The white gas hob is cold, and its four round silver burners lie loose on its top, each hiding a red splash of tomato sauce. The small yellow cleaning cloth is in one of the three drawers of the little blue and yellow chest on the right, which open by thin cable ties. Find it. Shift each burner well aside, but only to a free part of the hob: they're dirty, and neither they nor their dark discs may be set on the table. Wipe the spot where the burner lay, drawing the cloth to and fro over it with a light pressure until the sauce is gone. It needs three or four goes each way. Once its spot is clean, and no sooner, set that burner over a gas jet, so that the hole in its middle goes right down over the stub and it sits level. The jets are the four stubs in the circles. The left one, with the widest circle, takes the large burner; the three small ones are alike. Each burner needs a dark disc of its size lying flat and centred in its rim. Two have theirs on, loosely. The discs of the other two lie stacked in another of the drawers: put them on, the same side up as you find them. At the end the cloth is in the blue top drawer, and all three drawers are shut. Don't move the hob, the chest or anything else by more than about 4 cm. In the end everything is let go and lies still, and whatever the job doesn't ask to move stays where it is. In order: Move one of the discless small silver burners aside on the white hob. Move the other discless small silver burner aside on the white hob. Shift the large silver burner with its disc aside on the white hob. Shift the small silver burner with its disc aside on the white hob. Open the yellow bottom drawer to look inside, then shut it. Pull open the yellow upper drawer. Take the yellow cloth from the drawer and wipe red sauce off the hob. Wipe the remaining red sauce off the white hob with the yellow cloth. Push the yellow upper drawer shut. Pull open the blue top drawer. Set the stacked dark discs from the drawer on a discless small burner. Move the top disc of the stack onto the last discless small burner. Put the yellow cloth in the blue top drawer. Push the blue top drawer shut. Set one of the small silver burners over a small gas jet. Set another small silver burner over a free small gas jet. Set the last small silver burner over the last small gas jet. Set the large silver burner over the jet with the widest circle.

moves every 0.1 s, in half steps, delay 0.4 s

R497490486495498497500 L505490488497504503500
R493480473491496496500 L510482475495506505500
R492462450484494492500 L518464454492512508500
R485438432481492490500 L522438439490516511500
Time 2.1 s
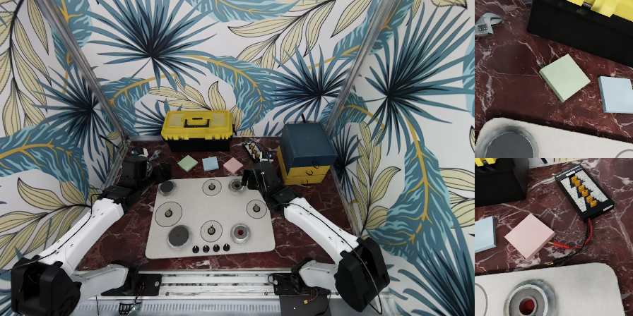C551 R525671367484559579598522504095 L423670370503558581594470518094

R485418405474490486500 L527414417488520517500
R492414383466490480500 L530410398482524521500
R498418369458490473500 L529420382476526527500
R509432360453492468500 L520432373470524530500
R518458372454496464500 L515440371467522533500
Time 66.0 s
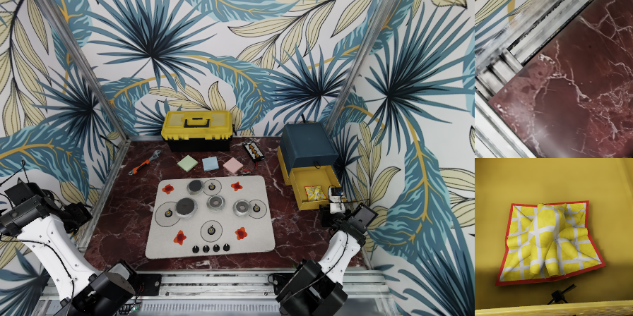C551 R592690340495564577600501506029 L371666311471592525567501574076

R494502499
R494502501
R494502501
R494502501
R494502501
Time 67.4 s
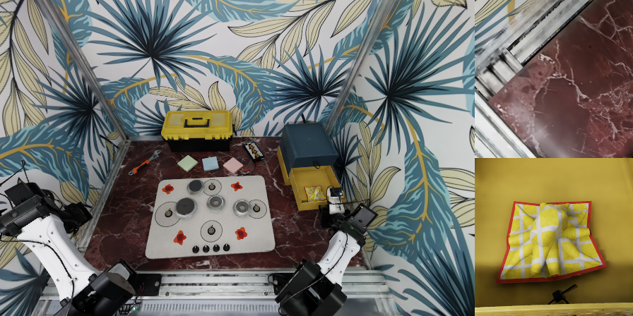C551 R591690340494564576600499508029 L371666311471592525567501574076

R498502500500500502526
R498502500500500502526
R506502499499506504517
R518500498499512504500
R520500497499514502500
R516498498499512502500
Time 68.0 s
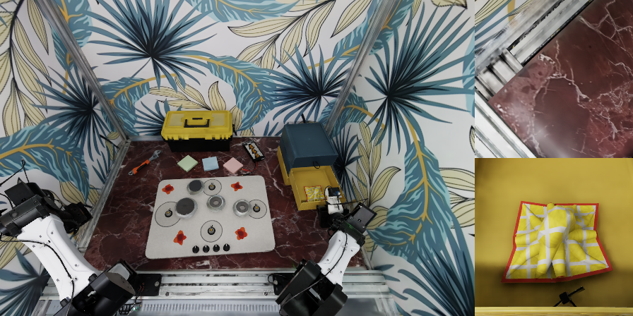C551 R589690340491564576599499513046 L371666311471592525567501574076

R514498499500510500500
R514498499500508500500
R515476492500506498500
R515456486
R507422494497502497500
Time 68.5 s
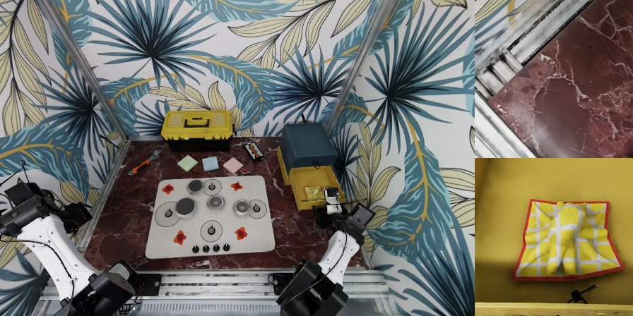C551 R589690340490564576599501513054 L371666311471592525567501574076

R498394507497500497500
R488418511482512500500
R483454506465524509500
R482488502450538514500
R495500497444548516500
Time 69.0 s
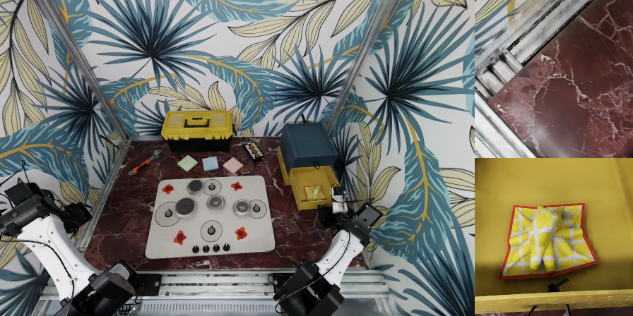C551 R592684339494564577600501507054 L371666311471592525567501574076

R501500498443554512500
R505496497443556510500
R503494497442556508500
R503492495444556508500
R500492492444554508500
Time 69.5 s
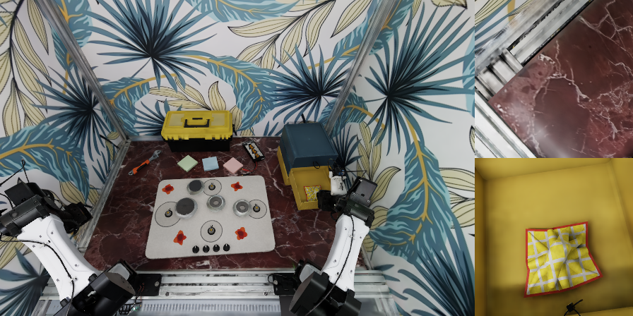C551 R588673344499578563600506495054 L371666311471592525567501574076

R497490488444554508500
R498494482458540504500
R498498474471524501500
R498500467481514498500
R498494476489506497500
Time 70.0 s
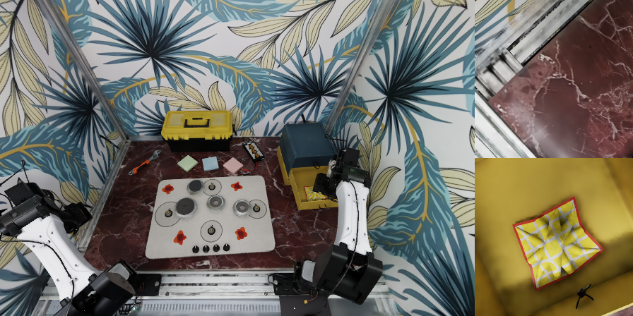C551 R587671349506594534593507464054 L371666311471592525567501574076

R499492488495502495500
R501490494497498495500
R501490496
R501492498
hold
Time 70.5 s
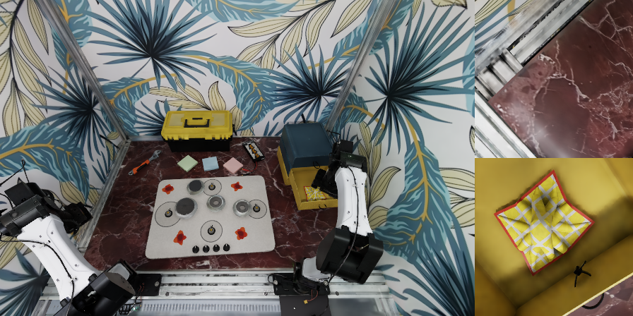C551 R586672347507598519587504450054 L371666311471592525567501574076

hold
hold
hold
hold
R510512522500498500494
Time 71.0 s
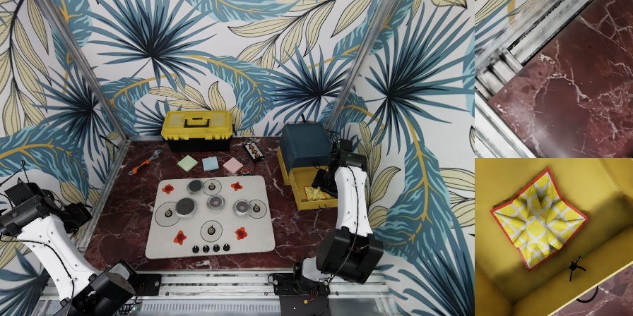C551 R587671346509598518587501450054 L371666311471592525567501574076

R519522543500500500494
R520544555500500500494
R520560555
R513570546
R507580537
R502582533
R500580533
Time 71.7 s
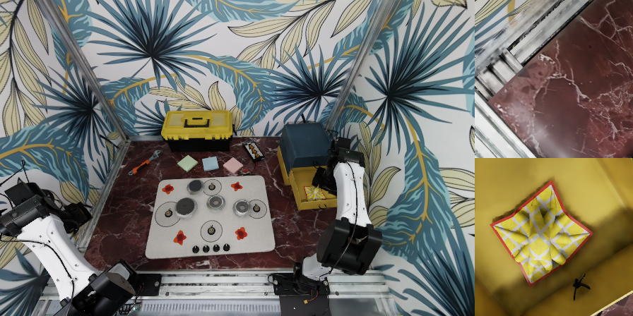C551 R588674351508598517587501451048 L371666311471592525567501574076

R503568528
R504558524
R504540516
R502528510
R501520504
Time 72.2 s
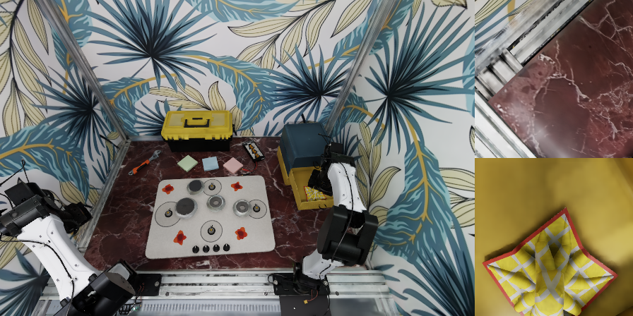C551 R589687357508598516588501452047 L371666311471592525567501574076

R500520500
R499518496
R499512496
R500506498
hold
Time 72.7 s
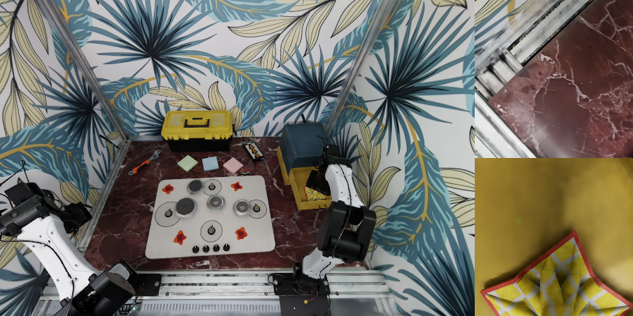C551 R589691359509598519588501452047 L371666311471592525567501574076

hold
hold
hold
R500500498500500500494
R500500498500500500494
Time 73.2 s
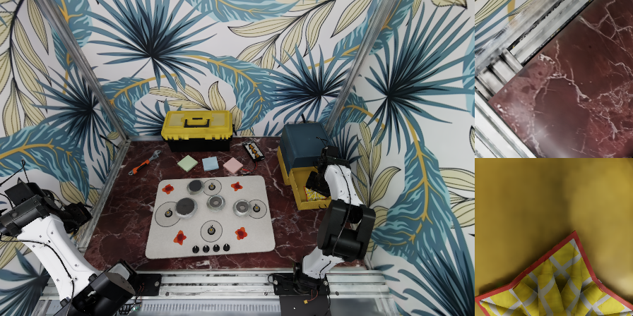C551 R589693359509598518587501450047 L371666311471592525567501574076

R500500498500500500488
R500498500500500500488
R500498500500500500488
R500498500500500500488
R500498500500500500488
R500498500500500500488
R500498500500500500489
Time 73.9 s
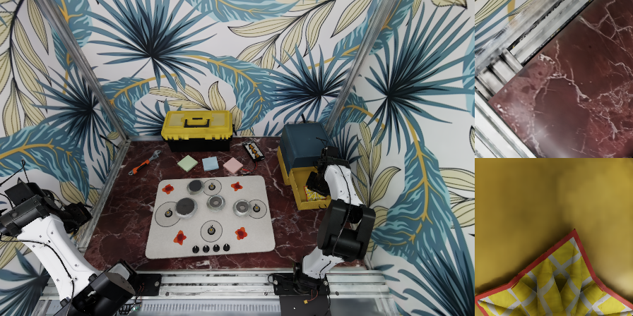C551 R589693359509598517587501450030 L371666311471592525567501574076

R500498500500500500494
R500498500500500500494
R500498500500500500494
R500498500500500500504
hold
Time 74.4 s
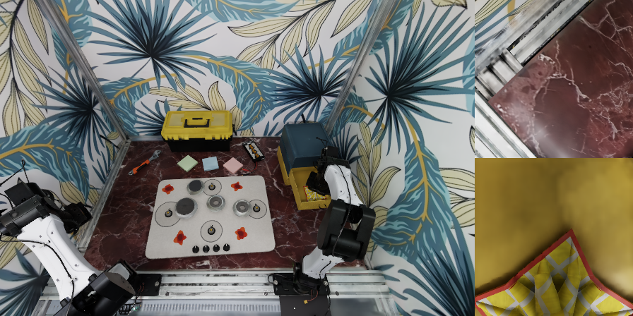C551 R589693359509598517587501450018 L371666311471592525567501574076

hold
R501474494
R501448487
R503418479
R505396470
R504384460
R505384452
R475404450
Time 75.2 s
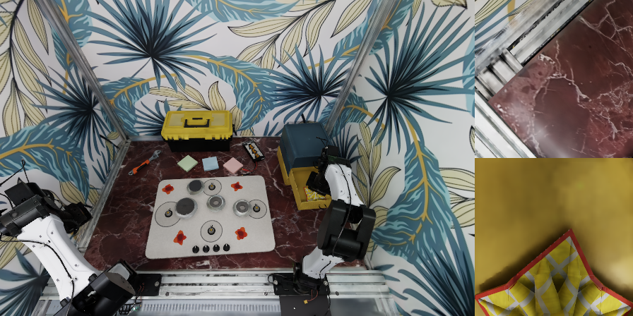C551 R589691358508598516587501450018 L371666311471592525567501574076

R444426450
R396454456
R363472462
R352484467
R358494467502512501500
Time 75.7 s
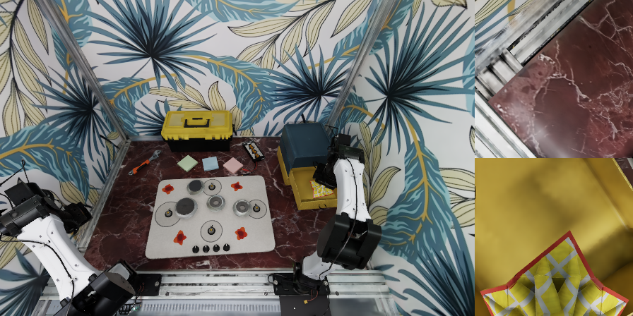C551 R588672354510598519587501450018 L371666311471592525567501574076

R379508462500506502500
R395518460500498500500
R423522461502478500500
R440520465504460499500
R449522469506446501500
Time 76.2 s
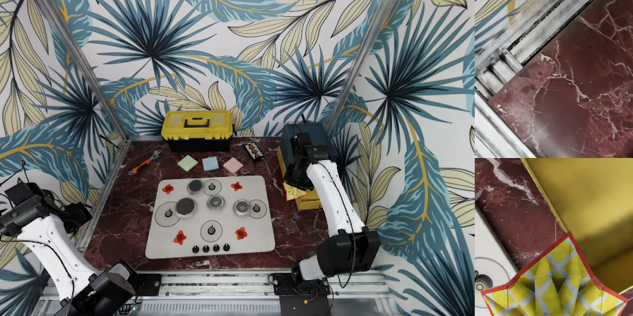C551 R557667349506598518591502459018 L371666311471592525567501574076

R448522474509434502500
R442528473507426502500
R438530472505424505500
R435532471505422505500
R433532469506420507500
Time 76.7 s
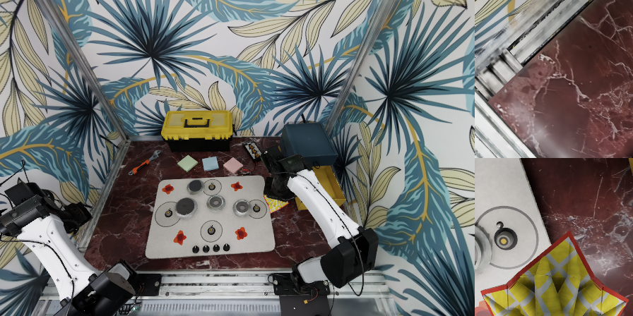C551 R541673341504599516598500479018 L371666311471592525567501574076

R433530469506418507500
R433530469506418509500
R433530469504418509500
R433532469504418509500
R430530468504418509500
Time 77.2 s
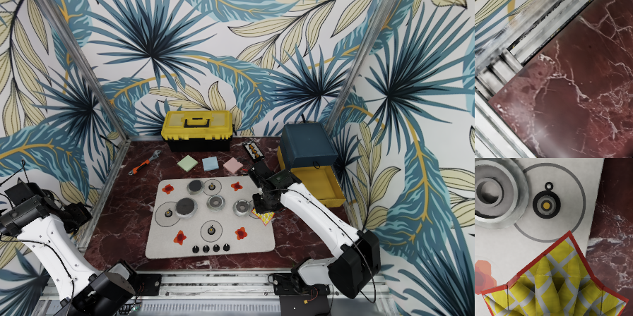C551 R530681334497599516597499526018 L371666311471592525567501574076

R428534466502418508500
R427536464502418508500
R429540464499418506500
R451530475499440506500
R468516487500464508500
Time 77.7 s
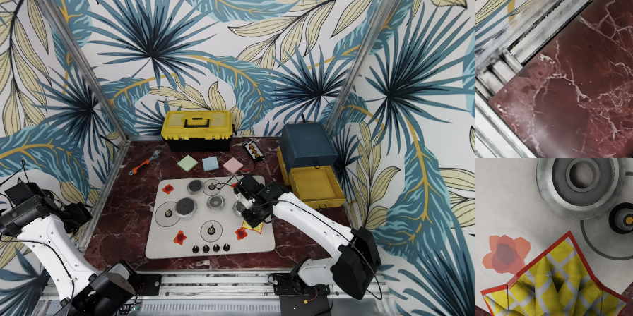C551 R518688328489599513573499569018 L371666311471592525567501574076

R483504496500482508500
R489502497499488506500
R490502494497492505500
R492504494497494505500
R495504495497496505500
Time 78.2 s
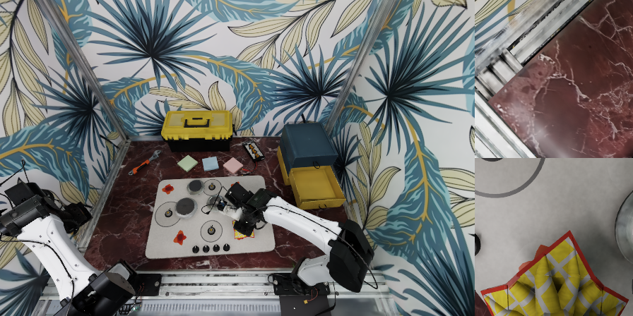C551 R509694324485599508543499590018 L371666311471592525567501574076

R497504497
hold
hold
hold
hold
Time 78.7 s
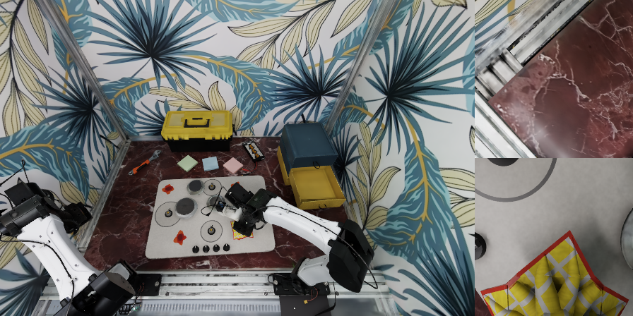C551 R507694324483598507540501592018 L371666311471592525567501574076

hold
R502522500
R502546500
R501562498
R495564503
R488548509
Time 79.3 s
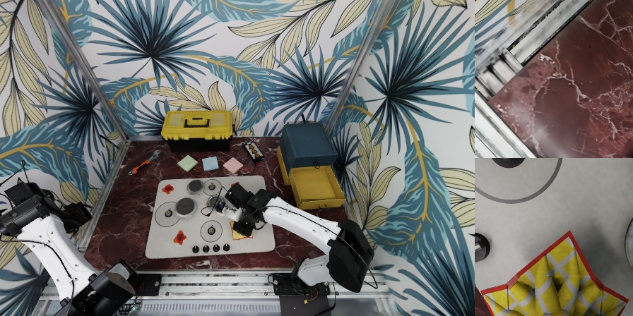C551 R507694324482598506539501592018 L371666311471592525567501574076

R486534512
R488524511
R492522508
R495518505
R495512505
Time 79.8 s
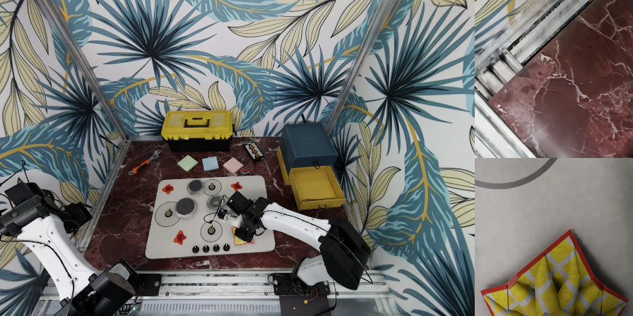C551 R508706322483598505539502592018 L371666311471592525567501574076

R499510504
R499510504
R497510503
R497510503
R499510502
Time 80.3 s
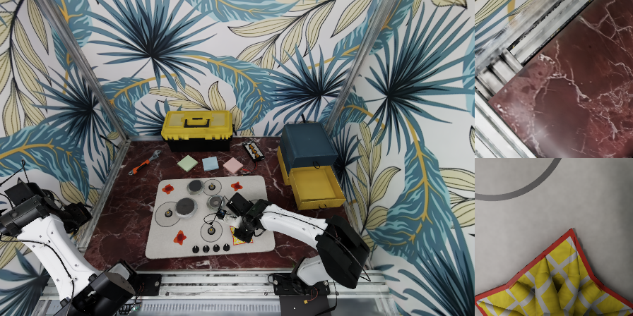C551 R507708323481598506539501592018 L371666311471592525567501574076

R499510504
R499510502
R499510502
R499510502
R499510502
R499510502
R499510502
R499508504
R494510491
R489508480
R484510469
R481510457
R488510462
R501510469495504495500
R516510498491504496500
R526510522489502499500
R534510545489502499500
R540510562495500495500
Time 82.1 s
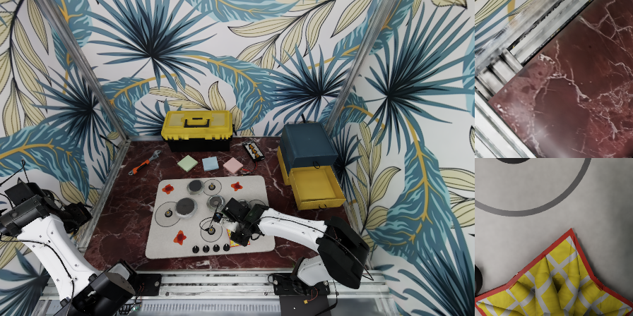C551 R504708321481598511538497592018 L371666311471592525567501574076

R535510549500496490500
R530510528501494487500
R513510485503494487500
R502510458503498487500
R495512437503500487500
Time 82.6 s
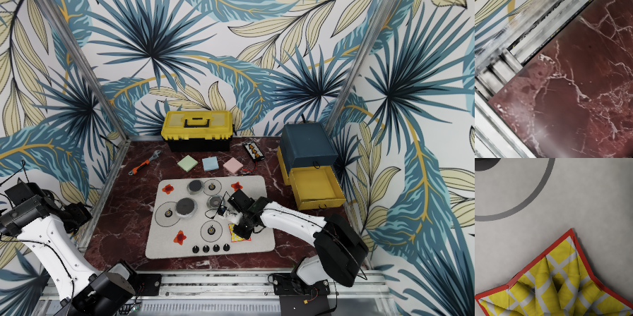C551 R506708327476597506541505591018 L371666311471592525567501574076

R486510419498502490500
R496510433494506491500
R510510458492508492500
R521512485484506496500
R530512511484502496500
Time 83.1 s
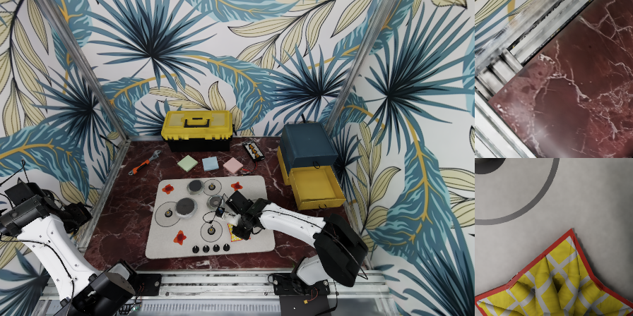C551 R504708325478597510536499593018 L371666311471592525567501574076

R539510534484500496500
R545510551488498495500
R541510541495496489500
R531510519499496488500
R513510476499494486500
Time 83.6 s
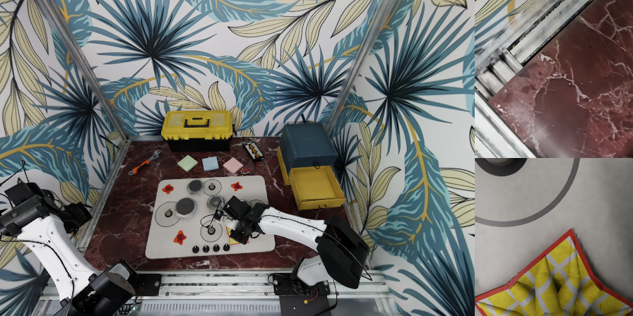C551 R504708323477597510539500592018 L371666311471592525567501574076

R502510450499498486500
R495510429499500486500
R489510412495502489500
R499510430491504490500
R512510458491508490500
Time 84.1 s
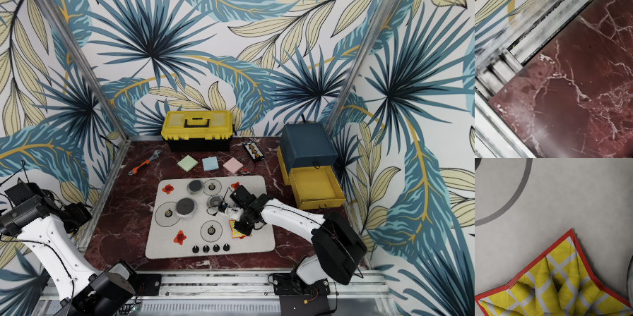C551 R506708329476597508539502592018 L371666311471592525567501574076

R522512482484504496500
R533512508484502496500
R543510531484500496500
R547510548488498493500
R541510539495496489500
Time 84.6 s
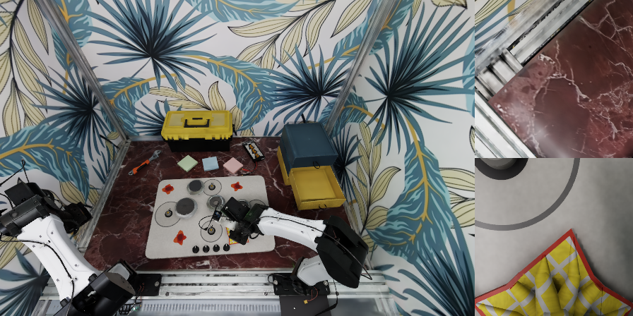C551 R503707323480597514539495592018 L371666311471592525567501574076

R531510519499494486500
R515510476499494486500
R504510450499498486500
R495510431499500486500
R491510412495502489500
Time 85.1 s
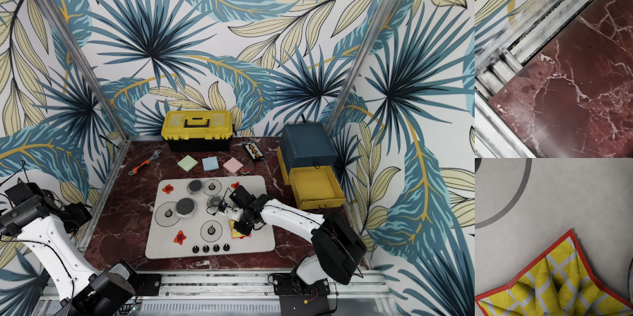C551 R506708329475597507540504592018 L371666311471592525567501574076

R501510430493506489500
R514510457491508490500
R524510482484504494500
R532510506482500494500
R543510531484500494500
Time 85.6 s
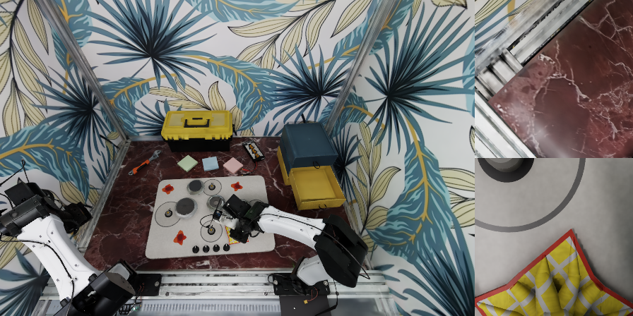C551 R503707323478597512537497593018 L371666311471592525567501574076

R547510548488498493500
R543508539495496489500
R531508519499494488500
R513510476499494486500
R502510450499498486500
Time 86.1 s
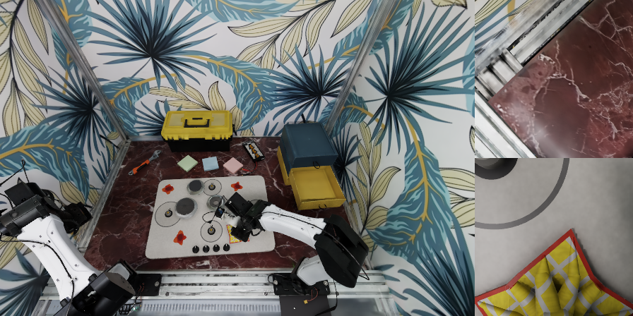C551 R505708326476597508540502592018 L371666311471592525567501574076

R505486453499500486500
R513462460495502489500
R519438479496506491500
R515414492499506494500
R502400493
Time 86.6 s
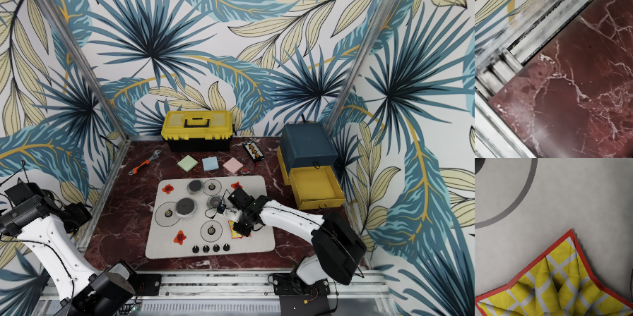C551 R505708328477597509538500593018 L371666311471592525567501574076

R502402483
R492426444
R482444412499504494500
R480460404499506496500
R482462418501510498500
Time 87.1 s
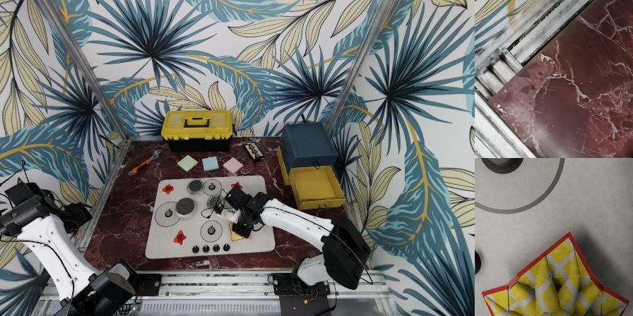C551 R505698324480598507538502593018 L371666311471592525567501574076

R489462447504514499500
R489462464504516501500
R496466484505514503500
R500470498507512502500
R503474505507510502500
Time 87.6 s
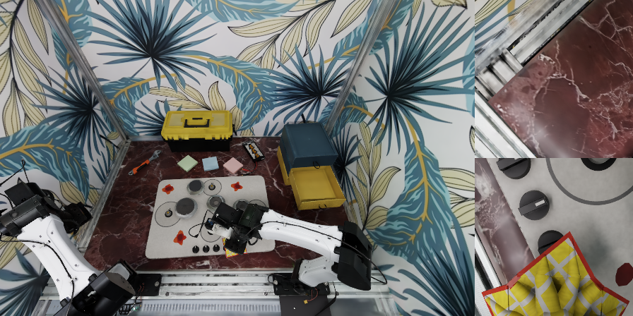C551 R499692307482598503533504594018 L371666311471592525567501574076

R503474505507506502500
R501474506505504503500
R501472506505504503500
R501476504505504503500
R502484501
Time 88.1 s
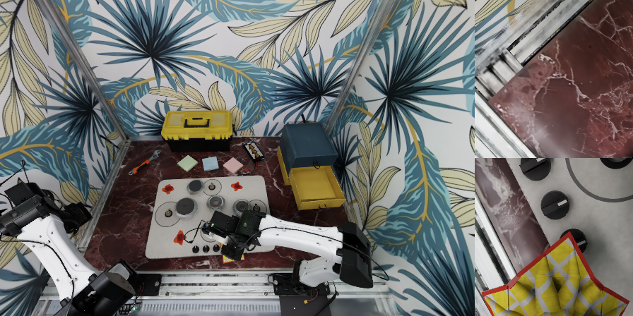C551 R498691303482598503537503593018 L371666311471592525567501574076

R502494500
hold
hold
hold
hold
